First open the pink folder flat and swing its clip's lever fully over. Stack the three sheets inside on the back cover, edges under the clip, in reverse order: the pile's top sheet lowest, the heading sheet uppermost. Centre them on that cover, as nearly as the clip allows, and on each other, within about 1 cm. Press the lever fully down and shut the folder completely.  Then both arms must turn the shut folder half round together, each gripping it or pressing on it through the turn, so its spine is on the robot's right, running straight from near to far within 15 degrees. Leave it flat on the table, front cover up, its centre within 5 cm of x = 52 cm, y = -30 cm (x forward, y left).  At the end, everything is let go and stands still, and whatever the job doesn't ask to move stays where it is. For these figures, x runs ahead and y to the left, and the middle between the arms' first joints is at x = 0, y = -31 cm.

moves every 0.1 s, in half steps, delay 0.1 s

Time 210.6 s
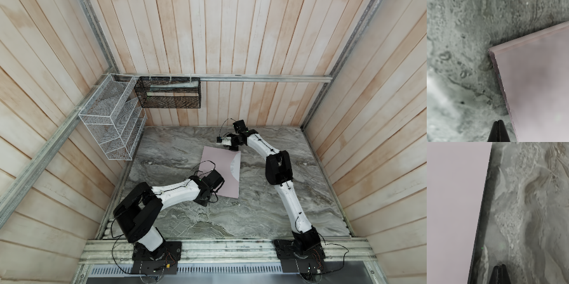C550 R519718426447579530503466594000 L490710345501593536539467586000

R494506499 L499520484488502502500
R496506499 L498516486488502502500
R500504500 L498510489492500501500
L497504493
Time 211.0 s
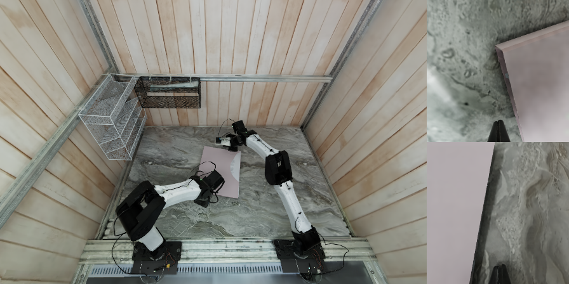C550 R518718426447579531502465594000 L490712344501595532539470587000

L496500497
L496500497
L496500497
hold
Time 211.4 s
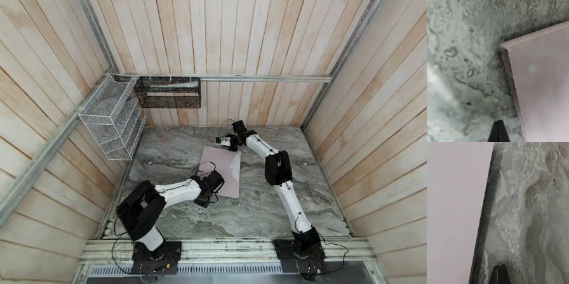C550 R518718426447579531502465593000 L490713343501595531539471587000

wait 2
R500502488493498503500 L502498512
R498502477489498506500 L502498523
R496502465483496507500 L504498535
R495498457478496510500 L511496542
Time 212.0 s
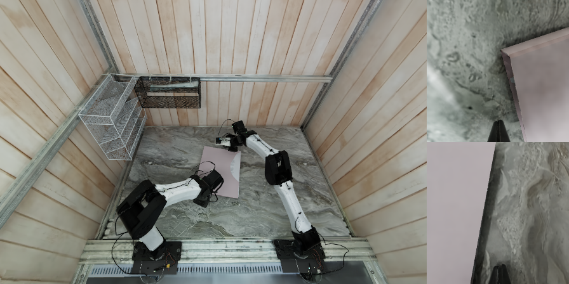C550 R517719425447579531502465594000 L489713344500595530538473588000

R504498452469498517500 L509492532
R514498452460500524500 L503492519500506498500
R520498451456506521500 L496494510498506498500
R524498453457510517500 L494494509498506498500
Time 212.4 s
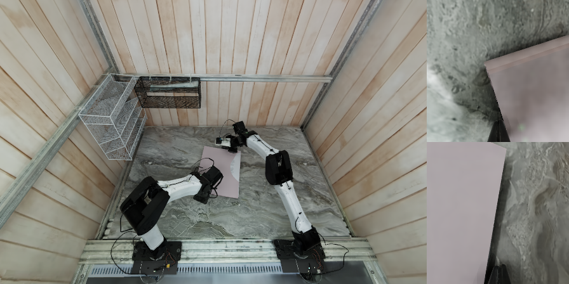C550 R516719422440576524503472596000 L488714348499596529537473589000

R531500448453518516500 L486492510498506498500
R536500441445522515500 L482492509496506497500
R542500432439526510500 L478490510496506499500
R544498430436530507500 L476490512496508497500
